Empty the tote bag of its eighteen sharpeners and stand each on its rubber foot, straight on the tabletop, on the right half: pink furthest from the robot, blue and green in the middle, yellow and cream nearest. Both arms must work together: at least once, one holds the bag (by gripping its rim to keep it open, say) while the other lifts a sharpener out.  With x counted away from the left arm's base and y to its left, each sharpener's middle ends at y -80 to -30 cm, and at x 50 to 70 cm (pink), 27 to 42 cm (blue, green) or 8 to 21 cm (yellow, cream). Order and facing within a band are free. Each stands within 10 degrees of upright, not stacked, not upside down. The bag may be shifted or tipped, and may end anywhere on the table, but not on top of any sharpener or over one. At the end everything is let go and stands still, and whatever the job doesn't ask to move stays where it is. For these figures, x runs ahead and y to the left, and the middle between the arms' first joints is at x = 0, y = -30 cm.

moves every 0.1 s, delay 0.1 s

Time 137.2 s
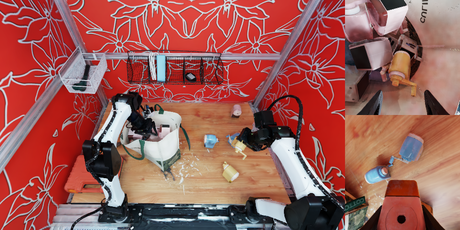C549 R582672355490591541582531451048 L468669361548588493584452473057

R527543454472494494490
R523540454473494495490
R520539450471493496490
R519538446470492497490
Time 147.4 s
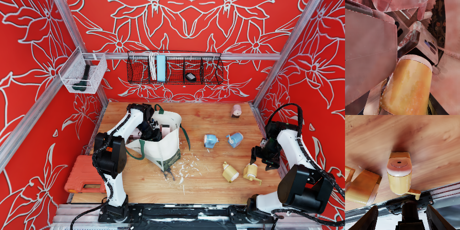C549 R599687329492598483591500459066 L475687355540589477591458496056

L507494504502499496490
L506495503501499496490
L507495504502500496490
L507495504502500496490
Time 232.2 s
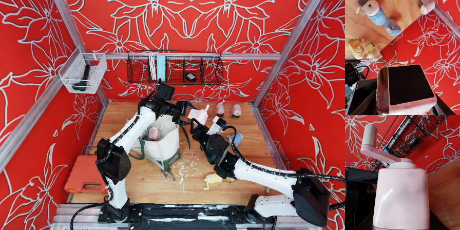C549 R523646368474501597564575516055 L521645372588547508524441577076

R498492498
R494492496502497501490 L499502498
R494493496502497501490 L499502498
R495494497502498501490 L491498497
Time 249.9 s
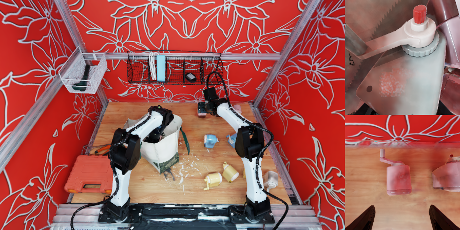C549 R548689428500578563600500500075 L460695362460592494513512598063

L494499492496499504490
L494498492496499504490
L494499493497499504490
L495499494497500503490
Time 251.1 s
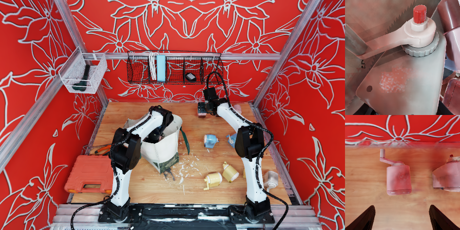C549 R548689428500578563600500500075 L458694360457590490511517598063

R495494492500499505513 L509486507506501495490
R493490486501499509507 L515475512509502490490
R491484479502499513500 L520466516513503486490
R488473475504498516500 L522457515514505483490
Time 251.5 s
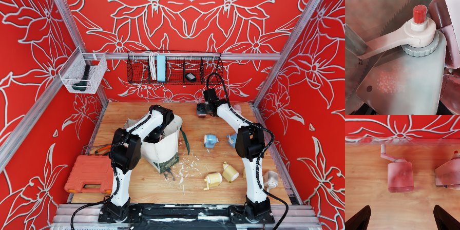C549 R547691425497579561600503501087 L460692362459591494512512598063

R486463476507498519500 L524451514515506481490
R485462477507498520500 L525447513516508480490
R484466476506497520500 L524447511516508480490
R487475482504498516500 L519460506512507484490
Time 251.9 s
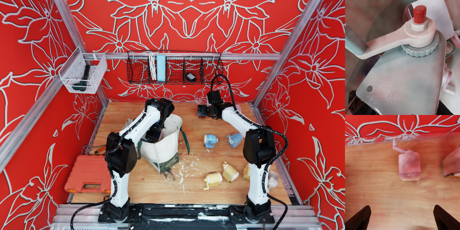C549 R544684417484576563598518503087 L465680367473596508517497599063

R488478480504497516500 L519460505512508484490
R488477478504496517500 L521457505513510483490
R490479478503496515500 L520459505512509484490
R489473478504496516500 L521451504515511482490
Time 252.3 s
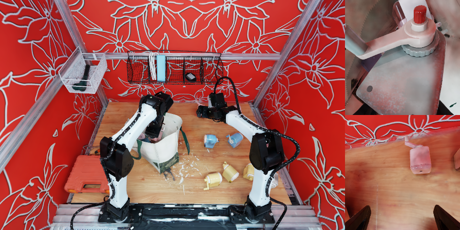C549 R541681411472572563595532506087 L469670368483597517521487597063

R489472478505496517500 L522448503515512482490
R491477478503496515500 L521452502514512483490
R492476477503496516500 L521448501516513482490
R492474477504495517500 L521446498516515482490
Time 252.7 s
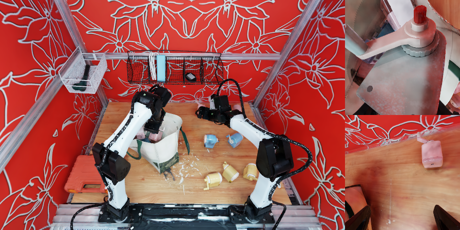C549 R538675405460566563589544510087 L472659368496596526526476593063

R495478478503496515500 L520451499515514483490
R494475478504495516500 L521446498517516483490
R493473477504494517500 L521445495518518483490
R495477479503495515500 L520452496516516485490
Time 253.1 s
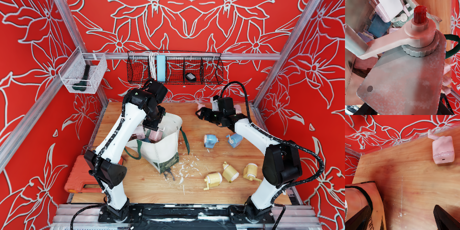C549 R536671398449559563582555514087 L475649366509594534532465588063

R494474477503494516500 L521448493518518484490
R493472475504493517500 L522445491519521484490
R493471470504491519500 L524443488520525483490
R493468469504490520500 L525441487521527483490
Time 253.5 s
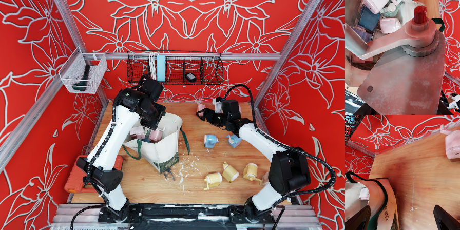C549 R534665392438550561573566519087 L478640362522589539540455580063

R493465470505489521500 L526446485521529484490
R493465470505489521500 L526451486521530486490
R493467469504488521500 L527459487520531487490
R494467468504488521500 L527463488520532487490
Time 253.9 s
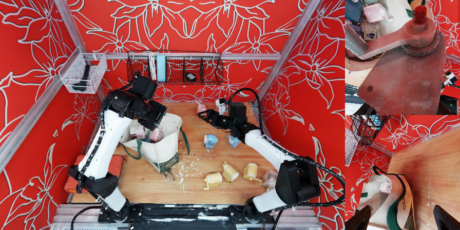C549 R533658384426536556557578526087 L482631356538583540552445565063

R495467467503487520500 L528469490519533487490
R496468465503487520500 L529475491518533488490
R496469464503486519500 L530481493518533488490
R497472462502486519500 L530484495517533487490
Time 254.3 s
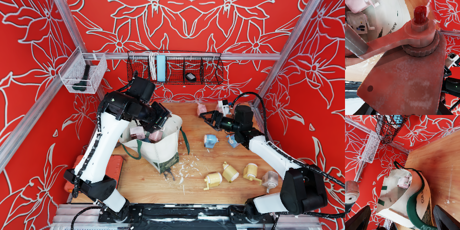C549 R532650376415520549539586532087 L487630351551580532565440546063

R498475460501485518500 L530488496517533486490
R499477457500485518500 L530489498518534484490
R499481455499484517500 L531494499517533483490
R500484453499484516500 L531495500517533481490
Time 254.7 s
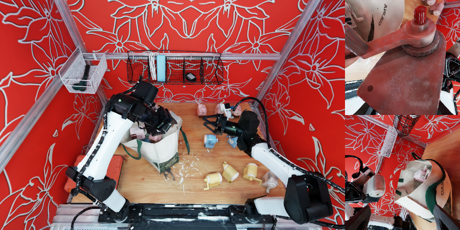C549 R531645366407505538519592534087 L492636348561578517573437528063

R500487465500488511500 L526486502517526482490
R501488469500490509500 L525487504517525480490
R502490473500492507500 L525490505517524480490
R502495475500494506500 L524494505515521481490
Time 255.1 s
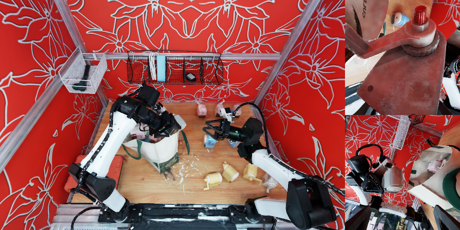C549 R530643357404495527504594533087 L497640346568573505572431510063

R502496482500496503500 L523492506515520480490
R502497489501498502500 L523488507515518479490
R502498492 L522487508515517480490
R502499493 L520487508514516481490
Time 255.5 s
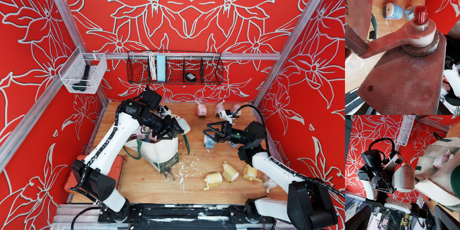C549 R530641353403491523499595532087 L500645345573568497568426498063

R502501494 L518485507513514482490
R502501494 L517486507513513481490
R502501495 L516486506513513481490
R502501497 L516486506513513480490
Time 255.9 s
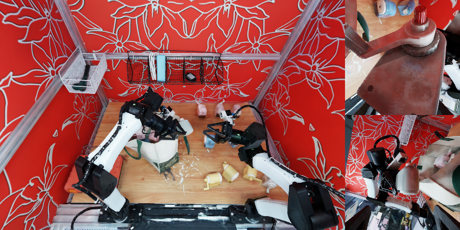C549 R530641352403491523499594533087 L502647345577564492563423490063

L515483506513511481490
L514481506512509483490
L512480507511507484490
L511479507510507485490
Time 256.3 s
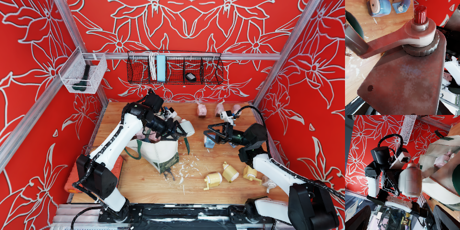C549 R531641352403491523499594533087 L504649345579560489559420485063

L510480506510506486490
L509480506509506487490
L509481505508505488490
L508484503507504490490
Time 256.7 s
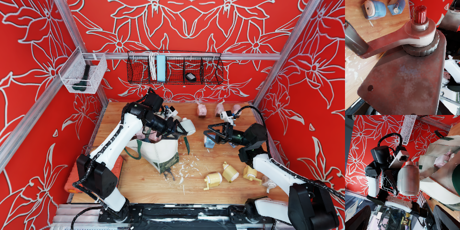C549 R531641352403491523499594533087 L505647346581557489555418481063

L507487503505503492490
L504490502504502494490
L502494500502501497490
L500497500
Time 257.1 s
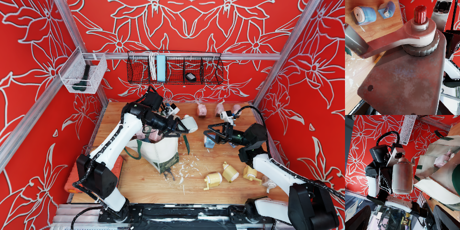C549 R531641352403491523499594533087 L507644347585551489548415476063

hold
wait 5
R490498503499500500500
R481496505498500500500
R469494509497500500500
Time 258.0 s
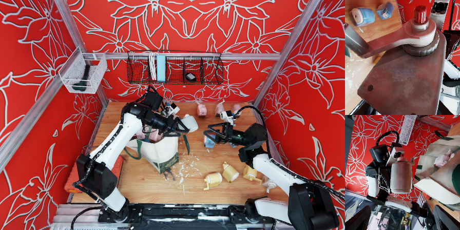C549 R530641352403491522499595533087 L507644347586550489547415475063

R462492514
R462493518498503500500
R464496519499504500500
R471497518500505500500
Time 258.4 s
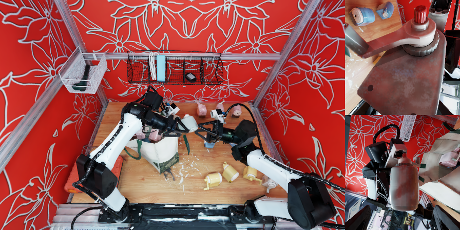C549 R519640352402491519497595530087 L507644347586550489547415475063

R477497516500505500500
R487497513501505500500
R492496510501504500500
R495497509501503500460
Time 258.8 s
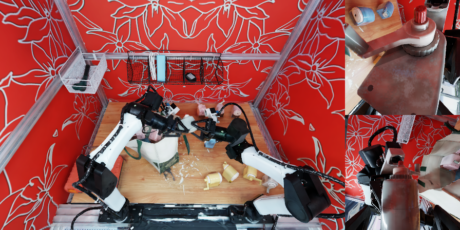C549 R513640355403491521498596529087 L506643347586550489547415476063

R495497507501502499460
R495497506501501499460
R495498506501501499460
R496499506501501500460
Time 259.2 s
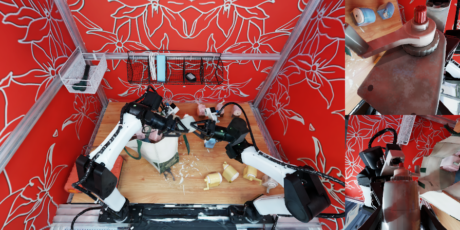C549 R513639355403491522498595530051 L506643347586551490547415475063

R497500505501501500460 L502501499
R499500504 L502501499500500500520
R499500503 L503501499499500500520
R499500502 L503501498499500500518
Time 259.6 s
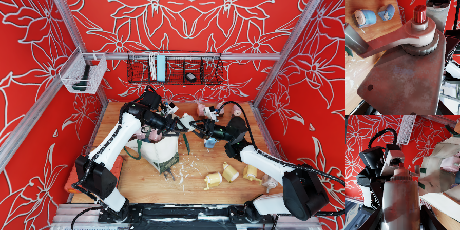C549 R512640357403492522499596529051 L506643347586550491547415475073

R500495498 L501502499
R501492496
R501492496
R501492496 L492497501
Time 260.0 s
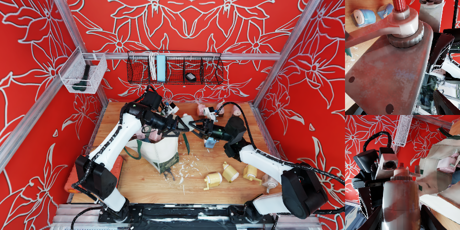C549 R512641358403493524500596528051 L506643347586551491547415476082

R501492496 L483492502
R501493496 L471485502500501500500
R501493496 L463480503501501501500
R509498505503503498490 L464487503504502504510
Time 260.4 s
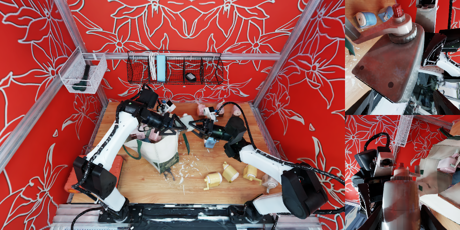C549 R512641358403493524500596529051 L501639348586550493547416474082

R516504514504507494490 L469499502506503508510
R526511522504511490490 L475507502508503511506
R533518529503514487490 L478510507511502513500
R530522526501512487490 L481511509511501513500
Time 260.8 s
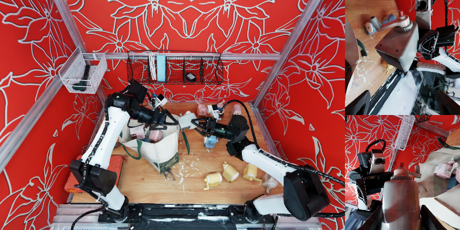C549 R516640361405495529505594535051 L493633349584554498550421464091

R531525524501512486490 L481511513512500514500
R533525523501513485490 L479510516512499515500
R534523522501513486490 L480508516512498514500
R537521521501514486490 L479509518512498515500
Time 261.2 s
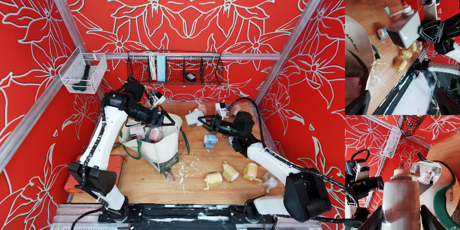C549 R526644369409504541521591537051 L489633352578562506557432454091

R539522520501513485490 L478512519512498516500
R537521517500512486490 L478510519511498515500
R539521516500513485490 L477511521511498516500
R540521514500513485490 L477512523511498518500
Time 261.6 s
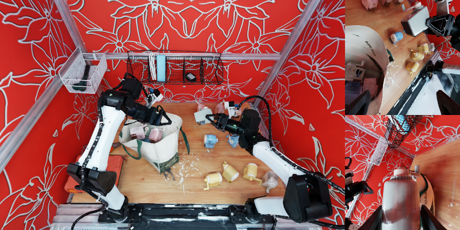C549 R538648375417513554537586536051 L484634356571569516565446447091

R539520512500512486490 L478513522510498518500
R542520511499512485490 L477518524508499519500
R543520510499512485490 L477522524507499521500
R541519508499511486490 L478523524506499520500
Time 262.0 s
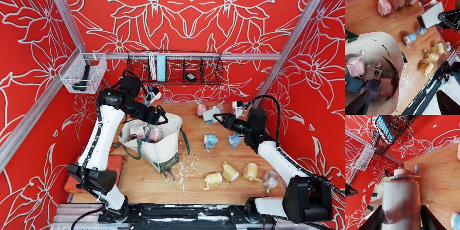C549 R550652379427522564552579532051 L480635360560576525572461442091

R542519506499512485490 L478527522504500521500
R543520505498512485490 L478530522503501522500
R542518504498511485490 L480531521502502521500
R544519503498511485490 L482536519500504522500
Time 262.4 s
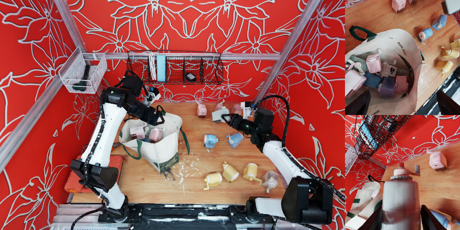C549 R563656382439531573567570526051 L474641365547583529578477441091

R544520502497510484490 L484539516497505522500
R542520500496510485490 L485541513496505521500
R543521499496510485490 L486546510493506521500
R543523498495509484490 L486548506491507521500
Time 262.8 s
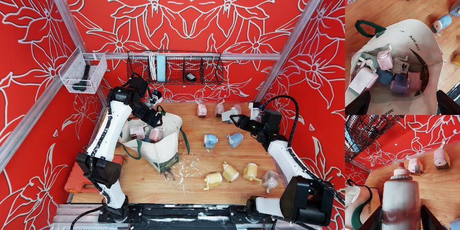C549 R576659384453538579579559518051 L471649369533590527578490438091

R542524498494509485490 L488545505491507519500
R542526497493508484490 L488546501489507519500
R543530496492508484490 L488546497488507518500
R541532496491507485490 L489544496488508517500
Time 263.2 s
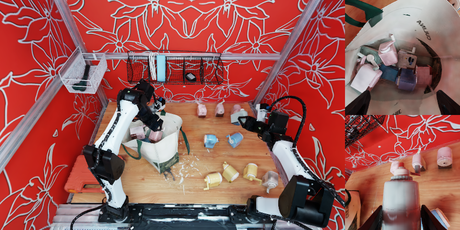C549 R589662384467545583588546510051 L470660370521596519575497434091

R541537494489506485490 L489543493487508517500
R541539493487505485490 L489542491486508516500
R539538493487505486490 L489540489486508515500
R538540491486503486490 L488539486485508515500
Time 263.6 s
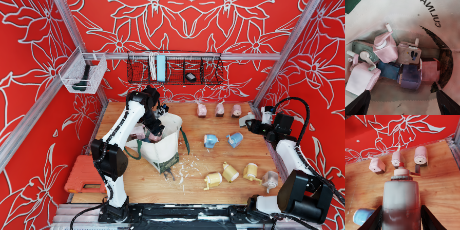C549 R601669383481554582595531502051 L469670369510599510570500429091

R536543488485502486490 L487538484485508515500
R533543487485501487490 L488536483485508514500
R530546485484499487490 L488532483485507513500
R528549484483497488490 L488529483486506512500
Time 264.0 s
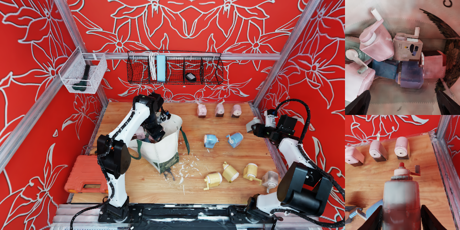C549 R612678382492563577599516497051 L469678366502600501565500424091

R525547483483496489490 L488526484487506511500
R520549484484496492490 L488520487489505509500
R515549484486496494490 L489515490491503508500
R508546487489497497490 L490512491492502507500
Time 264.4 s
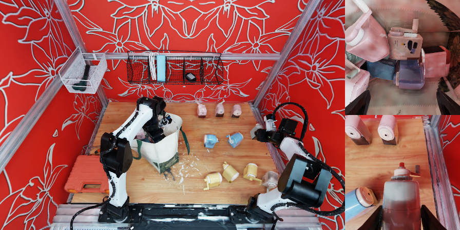C549 R620688379499572569600503499051 L468683364497600496562499422091

R503544488491499500490 L490511491492502507500
R499535489493500501490 L490511491492502506500
R498528489494500503490 L491511491492502506500
R498522490495500503490 L492509492493501505500
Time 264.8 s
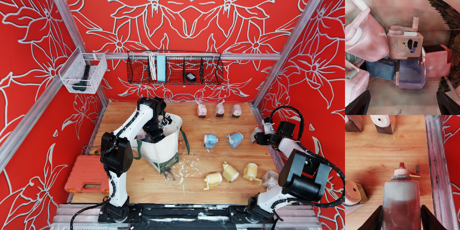C549 R622695379500575566600499501051 L468684364496600495562498421091

R497521490494501503490 L494506493495501504500
R496522488493501504490 L496502495497500502500
R496523487493501505490 L497500498
R496524488494501505490
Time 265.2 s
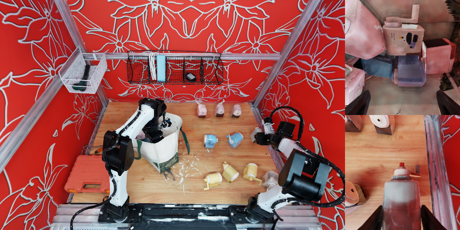C549 R622696379501575567600498501051 L466686362492599490561497421091

R497522491495501504490
R498517496498500502490
R499514500
R499510501
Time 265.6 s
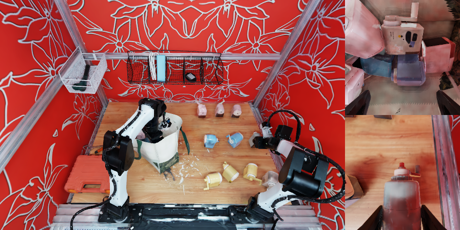C549 R621703376499578562600501500051 L466686362491599489561496421091

R500507501
R499506500500500501520
R498506499499500501520
R498506498498500502518
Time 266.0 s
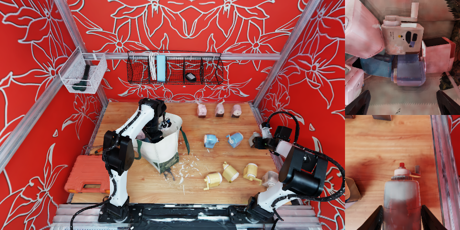C549 R622704377500576564600500500060 L466686362491599489561496421091

R497507496497500502500
R496508495497500502500
R497506495497500502500
R497501493497500502500
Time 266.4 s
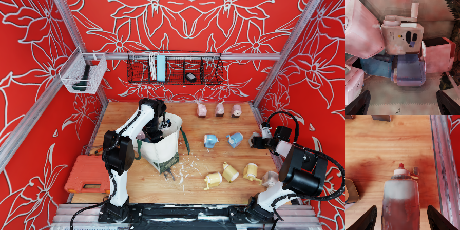C549 R622704377500576565600500500069 L466686362491599489561496421091

R497496492
R498485488
R499472486
R500463487
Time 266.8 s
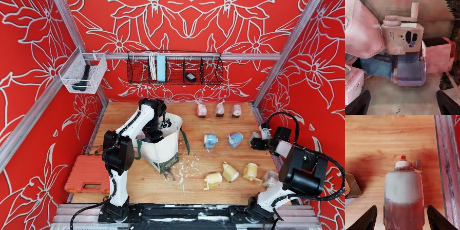C549 R621705374499579561600502500069 L466686362491599489561496421091

R500461490
R499465493
R498472493
R498478495
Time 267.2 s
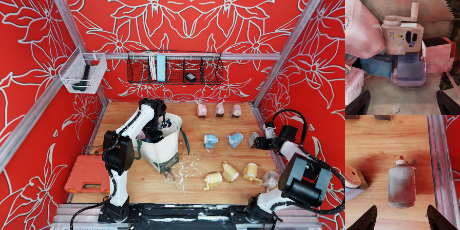C549 R622697371500579561600501499069 L466686362491599489561496421091

R498478497
R499478498503498500500
R500475499504498499500
R500474499504499499500
